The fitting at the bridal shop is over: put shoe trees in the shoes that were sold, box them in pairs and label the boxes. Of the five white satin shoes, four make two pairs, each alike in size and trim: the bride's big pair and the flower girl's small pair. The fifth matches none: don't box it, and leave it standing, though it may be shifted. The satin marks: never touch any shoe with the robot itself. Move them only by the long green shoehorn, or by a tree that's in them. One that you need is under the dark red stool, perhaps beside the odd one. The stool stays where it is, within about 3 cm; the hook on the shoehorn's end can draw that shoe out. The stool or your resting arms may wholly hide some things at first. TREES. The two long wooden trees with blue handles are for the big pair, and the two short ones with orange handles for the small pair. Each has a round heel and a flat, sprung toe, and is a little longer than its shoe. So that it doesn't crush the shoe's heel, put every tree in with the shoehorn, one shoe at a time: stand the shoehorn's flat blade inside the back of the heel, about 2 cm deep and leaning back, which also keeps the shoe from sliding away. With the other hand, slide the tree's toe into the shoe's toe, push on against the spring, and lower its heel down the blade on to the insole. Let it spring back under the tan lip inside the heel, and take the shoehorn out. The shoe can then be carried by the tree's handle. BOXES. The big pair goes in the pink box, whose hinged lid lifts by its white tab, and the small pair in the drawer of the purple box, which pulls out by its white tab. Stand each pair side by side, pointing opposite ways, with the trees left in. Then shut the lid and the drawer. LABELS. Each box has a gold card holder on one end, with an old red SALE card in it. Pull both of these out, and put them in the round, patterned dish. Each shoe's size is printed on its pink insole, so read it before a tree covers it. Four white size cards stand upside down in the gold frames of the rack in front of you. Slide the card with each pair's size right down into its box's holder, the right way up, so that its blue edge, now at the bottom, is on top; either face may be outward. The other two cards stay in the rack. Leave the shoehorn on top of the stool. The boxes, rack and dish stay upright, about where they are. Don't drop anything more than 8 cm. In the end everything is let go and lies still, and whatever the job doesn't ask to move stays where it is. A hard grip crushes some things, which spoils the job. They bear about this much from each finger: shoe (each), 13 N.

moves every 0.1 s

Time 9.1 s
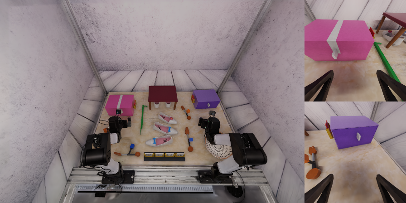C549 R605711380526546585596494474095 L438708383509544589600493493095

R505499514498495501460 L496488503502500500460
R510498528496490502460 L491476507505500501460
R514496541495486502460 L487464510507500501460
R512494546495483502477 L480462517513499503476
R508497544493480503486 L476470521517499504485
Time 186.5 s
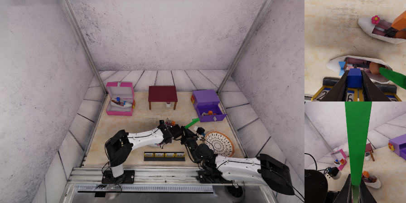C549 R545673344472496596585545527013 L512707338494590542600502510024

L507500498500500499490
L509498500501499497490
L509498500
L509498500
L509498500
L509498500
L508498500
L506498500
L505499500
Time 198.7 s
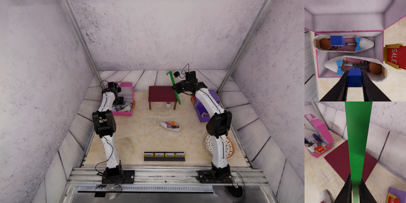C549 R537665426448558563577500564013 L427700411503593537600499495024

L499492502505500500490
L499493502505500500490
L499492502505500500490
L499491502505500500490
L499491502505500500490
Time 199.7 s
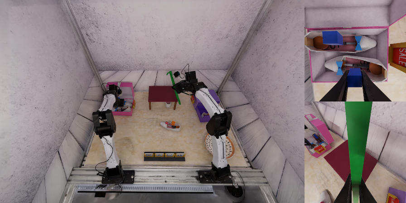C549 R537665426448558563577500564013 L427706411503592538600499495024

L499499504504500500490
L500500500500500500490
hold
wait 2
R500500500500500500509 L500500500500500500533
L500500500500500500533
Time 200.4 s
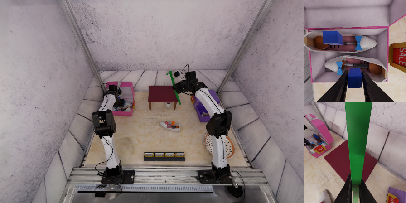C549 R537665426448558563577500564013 L427706411503592539600499495028

L500500500500500500528
hold
R496508505 L500496497
R493515511502500501500 L500492494
R490523515 L500485489498500500500
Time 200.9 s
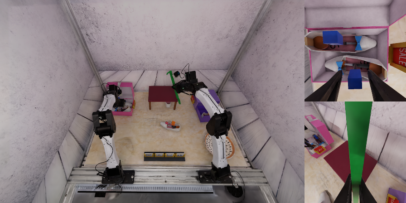C549 R537664427448556564577499564013 L427706411503592538600499495056

R489533519 L500477484
R488544518 L499463480
R486552517496500499500 L499451477500500500500
R486552514495500499500 L498446479
R484556512494500499500 L497445483504500501500
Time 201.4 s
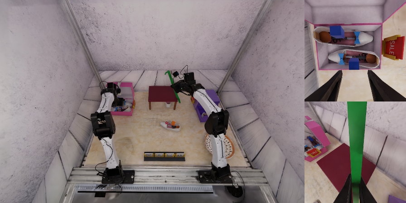C549 R536668433449552568578495562013 L427697406503594535600499496056

R482558512493499500500 L497453485504500501500
R480562512493499500500 L498465487
R480563511493499500500 L498473490
R480555507493498500500 L498478491502501500500
R482551504493498500500 L498482492
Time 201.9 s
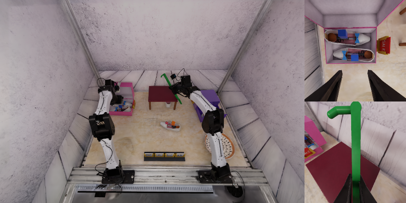C549 R533677438449551569578495562013 L427689404503593536600499496056

R483550501492498500500 L498484493
R484551500491498499500 L499484494503501500500
R485551499491498499500 L500484495503501500500
R485551498490498499500 L500484495503501500500
R486549497490498499500 L500485496503500500500
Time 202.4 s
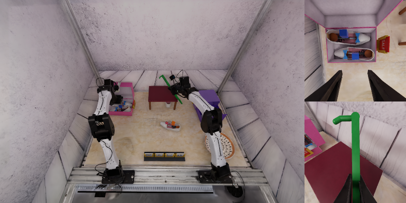C549 R532680439449551569578494562013 L426687403502593537600499495056

R487549496489498499500 L500490497
R488549494489499499500 L501498498
R489547494490499499500 L501504499
R489545494490499499500 L500506499
R490545494490499499500 L500506499
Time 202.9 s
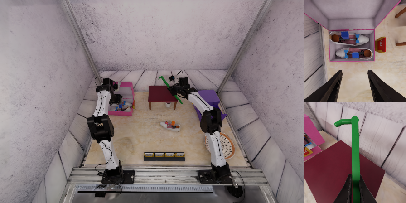C549 R531682439448551569578495562013 L426684402502592539600499495056

R490545494490499499500 L500505500
R490545494490499499500 L500504500
R490545494490499499500 L500502501
R491542494490499499500 L500502501
R494533494492499499500 L500502501
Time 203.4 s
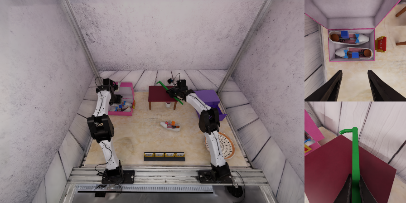C549 R529689439448555566578498563014 L426684402503592539600499495056

R499514496496499499500 L500502501
R503501499 L500502501
R502501499 L500502501
R502501499 L500502501
R502501499 L500502501
R502501499 L500502501
R502501499 L500502501
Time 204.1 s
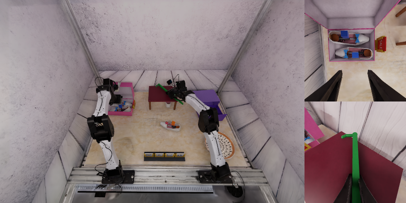C549 R528692438448557564577499564013 L426684402503592539600499495056

R502501499 L500502501
R502501499 L500502501
R502500499 L500502501
R502500499
R502501499
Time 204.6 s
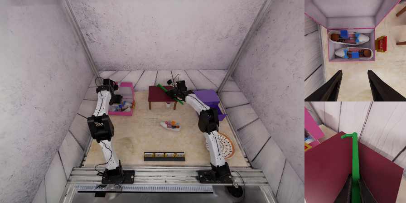C549 R528693438448557564577499564013 L426685402503592538600499495056

R502500500
R502501500
R502500500
hold
hold
hold
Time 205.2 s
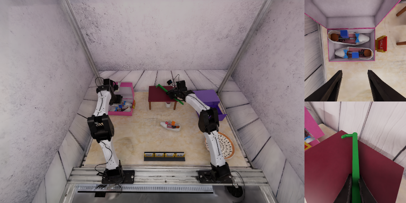C549 R528693437448558563577500564013 L426685402503592538600499495056

hold
R500498501
R500498501501501500522
R500498501501501500522
R501499502501501500514
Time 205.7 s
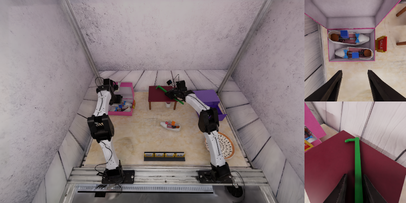C549 R527693437446558562576501565035 L426685402503592538600499495056

R503498503
R503498503
R503498503
R504491500500502499500
R505485498499502499500
R506463495500502499513
R506442492501503500513
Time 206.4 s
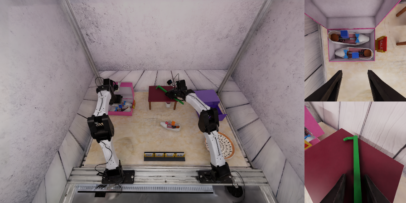C549 R529692436450561561577501563044 L426685402503592538600499495056

R504443491503505502507
R503452490504508504500
R504469480501512503500
R502474473500516503500
R499471467501518503500
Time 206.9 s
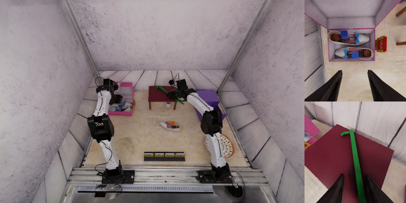C549 R533690430459567561584503554047 L426685402503592538600499495056

R497466465502519504500
R499463471504518505500
R500466471504519506500
R501471469503521506500
R501474473503518506500
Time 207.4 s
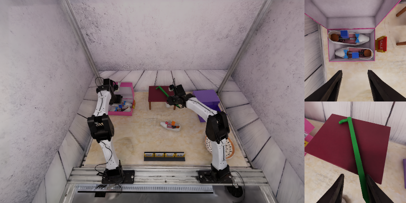C549 R533691414474573563594504534047 L426685402503592538600499495056

R499475471502518505500
R500477467501519505500
R502479468500518504500
R503482464499519504500
R504483462499520503500
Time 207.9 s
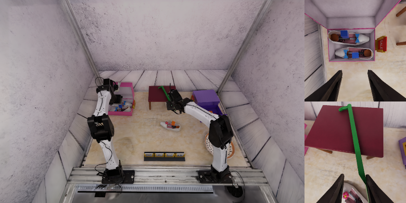C549 R532692399489578562599504512047 L426685402503592538600499495056

R506485465499519503500
R505485462498519503500
R506486461498520503500
R507487464498519503500
R506488460498520502500
